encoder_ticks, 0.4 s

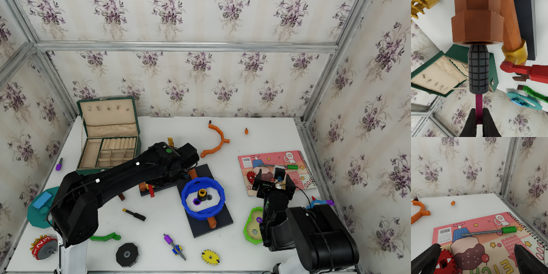R joints 5 91 8 75 20 1, 347 -324 114, 96 -24 -12, -24 -97 2, 89. L joints -45 115 97 -73 -49 47, 355 125 151, 53 54 -66, -84 21 -50, 6. Camera -113 -62 867, 65 -1 -76, 0 -100 2
2105,3089,2144,2900,2275,2061,89,1531,3353,3146,1216,1494,2585,6

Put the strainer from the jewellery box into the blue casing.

2105,3089,2144,2900,2275,2060,89,1527,3363,3152,1215,1488,2580,0
